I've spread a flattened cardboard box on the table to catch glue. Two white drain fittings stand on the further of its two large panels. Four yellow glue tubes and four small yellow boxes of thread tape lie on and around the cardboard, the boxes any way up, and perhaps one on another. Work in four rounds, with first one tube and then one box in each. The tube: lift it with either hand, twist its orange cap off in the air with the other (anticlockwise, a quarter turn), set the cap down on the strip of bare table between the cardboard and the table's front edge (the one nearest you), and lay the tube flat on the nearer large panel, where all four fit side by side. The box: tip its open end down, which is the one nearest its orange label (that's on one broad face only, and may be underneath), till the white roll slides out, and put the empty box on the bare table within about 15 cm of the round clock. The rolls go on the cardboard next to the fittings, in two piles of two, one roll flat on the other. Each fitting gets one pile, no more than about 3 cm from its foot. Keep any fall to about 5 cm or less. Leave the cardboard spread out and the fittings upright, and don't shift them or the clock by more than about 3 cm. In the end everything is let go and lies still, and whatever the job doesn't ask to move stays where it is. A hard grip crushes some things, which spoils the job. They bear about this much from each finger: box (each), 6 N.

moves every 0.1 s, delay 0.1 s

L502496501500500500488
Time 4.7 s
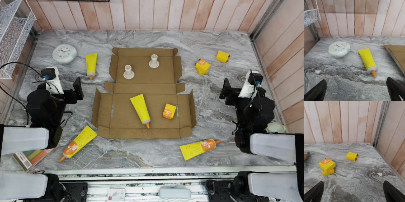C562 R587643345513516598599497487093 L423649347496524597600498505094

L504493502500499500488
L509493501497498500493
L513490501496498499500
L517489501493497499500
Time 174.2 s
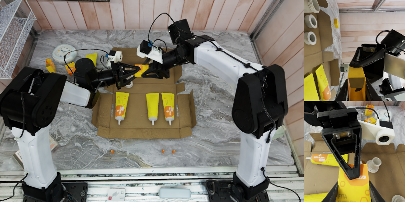C562 R495643353419558500500500600042 L494643352596499527498400501024

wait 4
L500501500500500500495
L500501500500500500495
hold
hold
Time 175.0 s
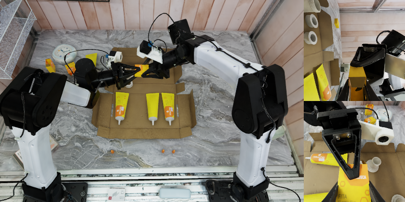C562 R495644353419558500500500600042 L494644352596499527498400501020

hold
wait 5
R501500500500500500524
R500500500500500500524
R500499500500500500513
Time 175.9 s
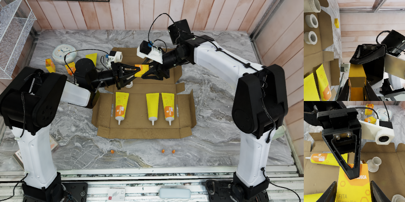C562 R495644353419558500500500600059 L494644352596499527498400501020

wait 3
R504491500501500501500
R507484500502500502500
R511481500 L496497497
R514480500 L493494495502501500500
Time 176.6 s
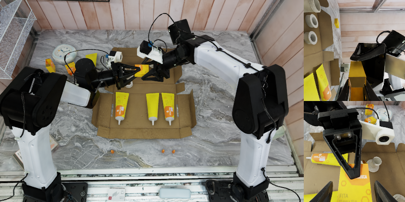C562 R496643353419558500500500600065 L494644352596499527498400501020

R514484500 L487494493502501501500
R513488500 L482494491501501502500
R510489499 L475495492501500504500
R509487498501498502500 L472494493502499506500
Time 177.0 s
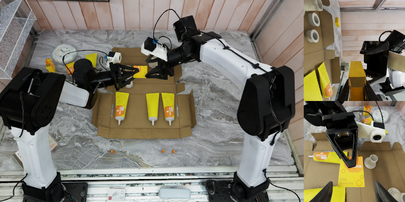C562 R500640353419559502502500600065 L492644352596500526499400502020

R508485498502497502500 L475493495502499508500
R507483498502497502500 L478496496501500510500
R507483499502497503500 L480501497500500511500
R507482501502498503500 L479504497499500512500
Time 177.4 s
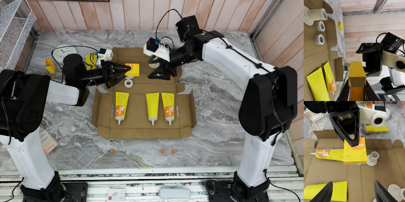C562 R502640352420560501501501600065 L485642352596505529506400498020

R506486503503500503500 L479504498499500512500
R504489504503502502500 L479501498499500512500
R506495507503507499500 L479500498499500512500
R508504510502512496500 L478500497499500512500
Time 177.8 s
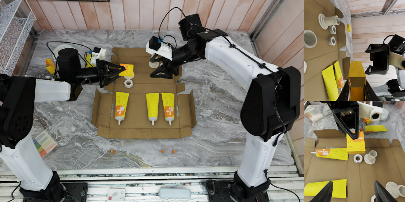C562 R503638353420560502502499600065 L479645354594516530517402500020

R512513515500519492500 L477501497499500513500
R514517521500523490500 L475502496498499513500
R515518523500526489500 L473502496498499514500
R514518524500527489500 L472502495498499515500
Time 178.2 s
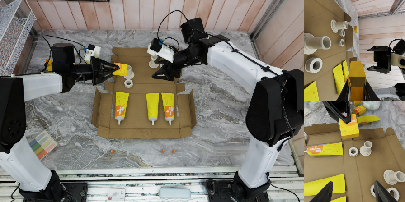C562 R507643355426566513518501598065 L473646355591527531529404500020

R514521524499527489500 L469504496497498517500
R514525525497527488500 L467505494497498519500
R515524526496528489500 L463509494495498521500
R515525526496528489500 L459512493494498522500
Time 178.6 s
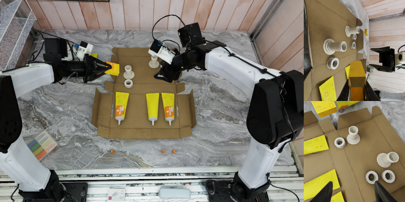C562 R511649359439575527541501591065 L464648358585542534544410501020

R515528523494526489500 L456512493493498524500
R514531520493524489500 L454515491492498525500
R511530519494520491500 L453518490490498526500
R508525517496517493500 L453520489489498526500
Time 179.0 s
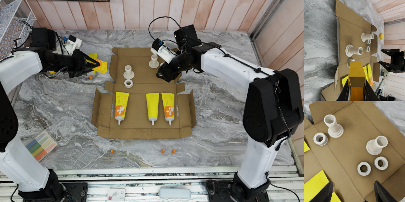C562 R516657364456583535563501578065 L449648361569562538566425503020

R506520515497513495500 L452522489488498526500
R504517514498510496500 L452520488488498526500
R502515513499508497500 L451519489488497526500
R500515512499507497500 L450517489488497526500
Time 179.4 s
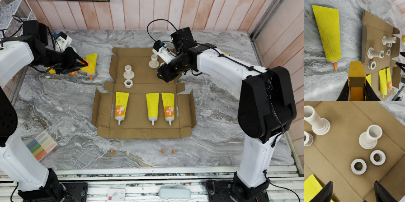C562 R518660366463585536570500571065 L435652363550579537582444509020

R499514512500505497500 L449517489488497526500
R497513513501504498500 L449516489488497526500
R497513513501503499500 L449516488488497525500
R497513514502503499500 L449515488488496525500
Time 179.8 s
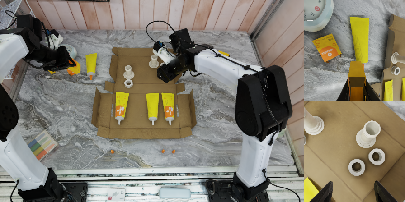C562 R518663366465587536573500569065 L423654365530589535592464513020

R497511512501502499500 L453514488489496523500
R497509510 L457513488489497521500
R497507509 L464514490491497518500
R497506508 L469515492492498515500
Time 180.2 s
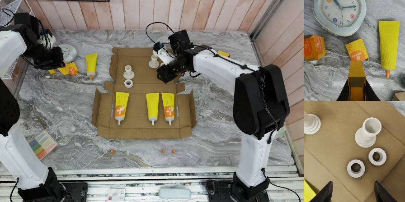C562 R518664367466587536573500568065 L410658366506595531598488518020

R497506508 L476518490493498511500
R497506508 L481518490494498508500
R498506509 L486514490495499505500
R498506509 L489515488494499503500
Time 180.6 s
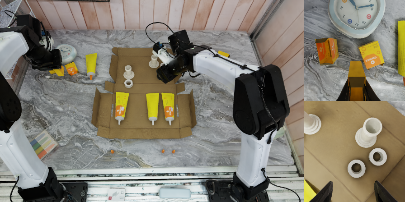C562 R518665367466587536573500568065 L405660367498595530598497519020

R498505508 L492518486494499502500
R498503506 L493521485493499501500
R499500504 L495521485493499501500
R499499502 L495520486494499500500
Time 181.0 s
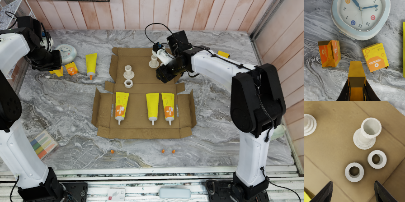C562 R517666368467587537574499567065 L404663367496595530598498519020

L495520485494499500500
L496518485494499500500
L495516486494499500500
L496514486494499500500
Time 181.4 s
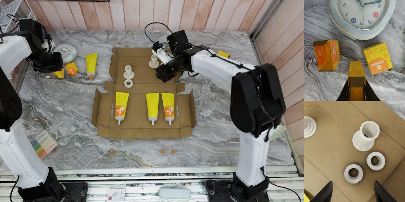C562 R517666369467586538574499567065 L404665367496595530598498519020

L496513485493499500500
L496512484493499500500
L496512484493499500500
L496511484493499500500
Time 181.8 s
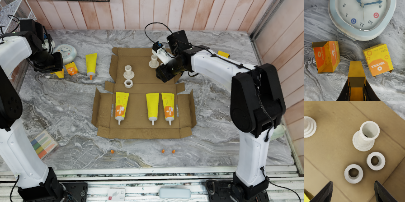C562 R517666369467586538574499567065 L404666367496595530598498519020

L496511485493499500500
L498508487494499500500
L500505491496500500500
L501502495
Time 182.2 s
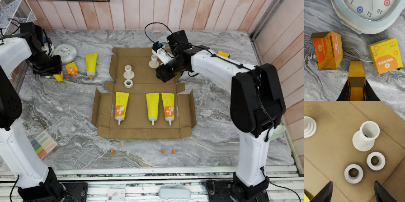C562 R517666369467586538574499567065 L403668364495597525598500520020

hold
hold
R500503500 L501499499500500499524
R499506501 L501499499500500499524
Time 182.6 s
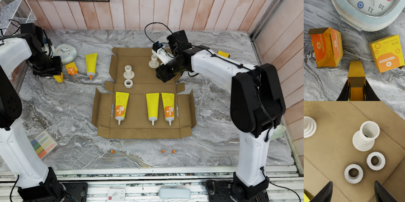C562 R517666369467586538574499567065 L403668364495597524598500520030

R498509502 L501499500500500500514
R497511503 L500498502
R497510504 L500498502
R497508504 L500498502
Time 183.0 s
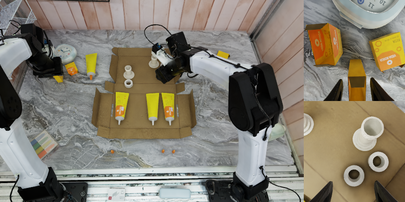C562 R517669369467587537574499567065 L403669363496597523598500520043

R497505505 L500498502
R497504505 L500498502
R497505505 L500498502
R497505505 L500498502
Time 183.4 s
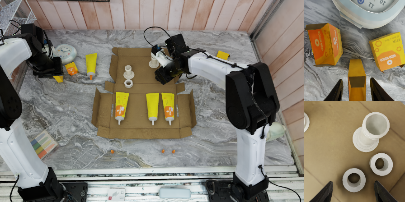C562 R516672370467587537574499567065 L403669363496597523598500520043

R497504505 L500498502
R497503505 L500498502
R497500505501500501490 L500498502
R497498504501500501490 L500498502
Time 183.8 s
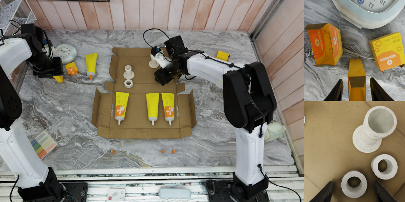C562 R516674370467587536574500567061 L403669363496597523598500520043

R498498504501500501495 L500498502
R498498503 L500498502
R498498503 L500498502
R498498503 L500498502
R498498503 L500498502
R499498502 L500498502
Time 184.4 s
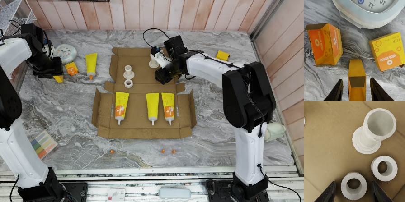C562 R516674370467587537574499567056 L403669363496597523598500520043

R499498501 L500498502
L500498502
L500498502
L500498502
L500498502
L500499502
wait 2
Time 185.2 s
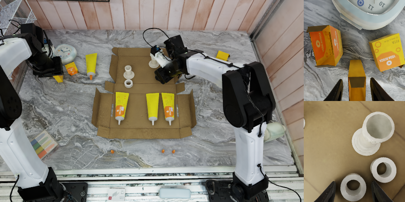C562 R515673371467587537574499567056 L403668363495597524598500520043

hold
hold
R500499500500500500473 L499492502501500500500
R500500500500500500473 L499484504503500500500
R500500500500500500486 L499476503
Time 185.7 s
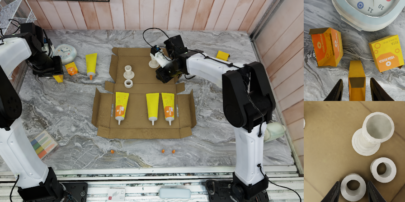C562 R515673371467587537574499567034 L403667365495596526598500520043

L500471499502500500500
R500493499 L501467496
R501485498 L502463493
R502478501500500500506 L502464492
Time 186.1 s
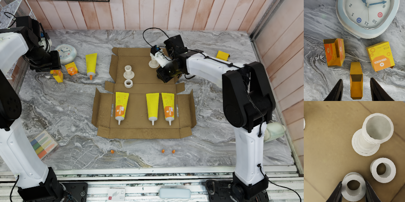C562 R515673371467587537574499567034 L402660367495596528598500520043

R504472503 L502467491
R507474509499502500500 L502475491
R511480513498503499500 L502482490
R514486515497504499500 L503496489497500499500
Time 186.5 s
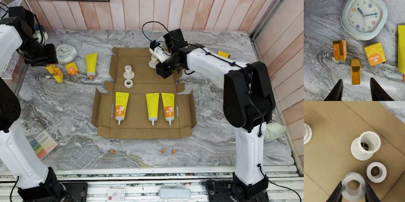C562 R514665374466586539574499567034 L402653367495596528598500520043

R516496515496505498500 L503508488495500498500
R517510511494505497500 L502507490496500499500
R516517508493504497500 L502507490496500499500
R513518507495503497500 L502507490496500499500
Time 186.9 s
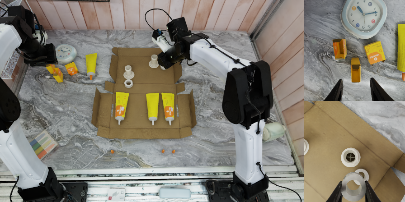C562 R517661381467585541577499564034 L403653366495596528598500520043

R510516507497503498500 L502507490496500499500
R508515503498502499500 L502507490496500499500
R508515501498502499500 L502506491496500499500
R508514500 L502504493
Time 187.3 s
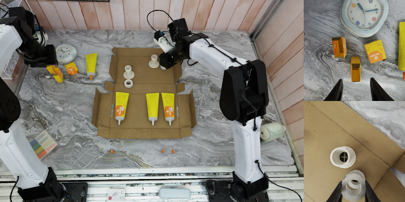C562 R518665382469586539578500563034 L403655365495597525598500520043

R507516499 L501501496
R507520498497501498500 L500500498
R508521497497501498500
R508522497497501498500
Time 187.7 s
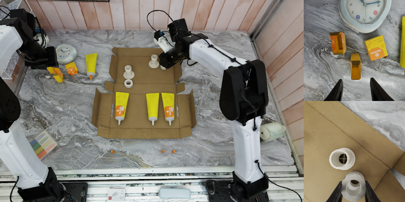C562 R518666383468586540578499563034 L403655363496597524598500520043

R508519497497501498500 L500498501
R508516497497501498500 L500498501
R508515498 L500498501
R507514500499501499500 L500498501
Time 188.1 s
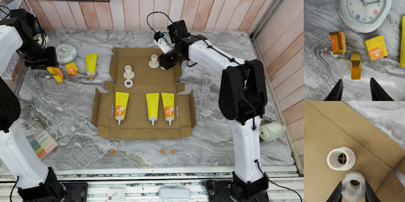C562 R518667383468586540578500563034 L403655363496597524598500520043

R507514499
R507513499
R507513498498501498500
R507512497497501498500
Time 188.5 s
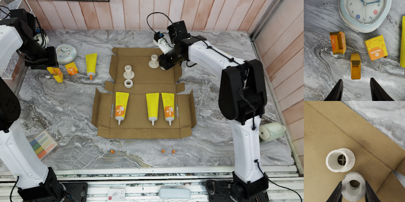C562 R518667383468586541578499563034 L403655363496597524598500520043

R508512497497501498500
R507512497497501498500
R506510497
R504507498
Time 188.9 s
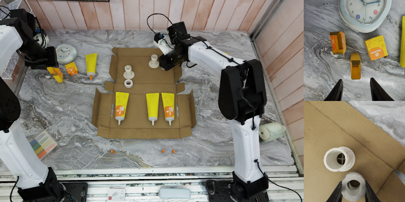C562 R518669383469586539578500563034 L403655363496597524598500520043

R503503498
R501501498
R501501498
R501501498
R502501499
R502501499
R501501499
R501501499
R501501499
R501501499
R501501499
R501501498500500500524 L503501502501500500531
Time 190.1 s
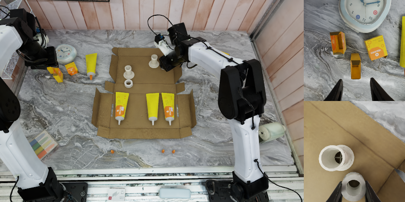C562 R519670383469587539578500562034 L403655363496597524598500520043

R501501498500500500524 L507502503500500500531
R499491501501500501514 L516504506500500500516
R496477508504500502500 L523506509
R495465510506499503500 L534507513500501500500
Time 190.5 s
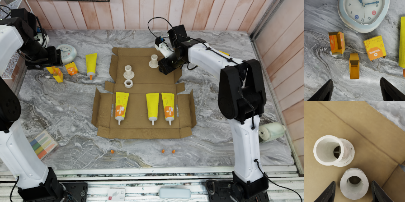C562 R520672381471589536578500562057 L406655364496597524598500519074

R494455511507499504500 L538508516
R495450510507500504500 L538510518
R495446508507500504500 L537514518499499500500
R495443507507499504500 L533521515496498500500
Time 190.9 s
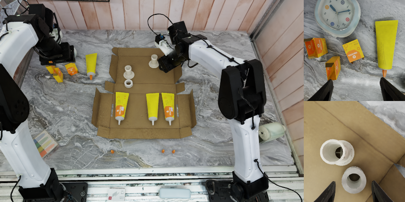C562 R520668381471589536579500562057 L418652368497596528599499516074

R496441507508499504500 L530525512495498500500
R496444507508500504500 L525525509495498500500
R496448506508500504500 L521524506495498501500
R497463506507500504500 L516523505495498501500
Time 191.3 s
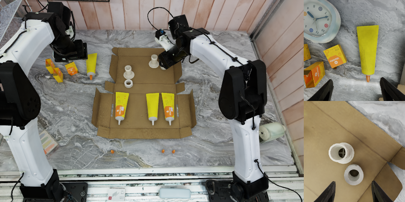C562 R520662381472589535579500562057 L428654372498596528599498515074

R497474505506500503500 L511523505495498501500
R497481505505500503500 L507524504495498501500
R497481505505500503500 L504523502495498501500
R498481505505500503500 L505523502496498501500
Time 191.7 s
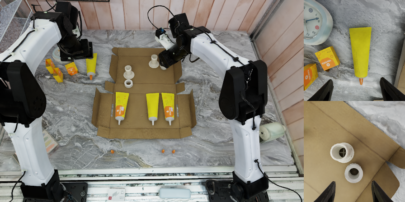C562 R520661381472589535579500562057 L432655374498596528599498516074

R497481505505500503500 L506523504497499501500
R497481505505500503500 L506523504497499501500
R497481505505500503500 L506525505497499501500
R497481505505500503500 L506526506497499501500
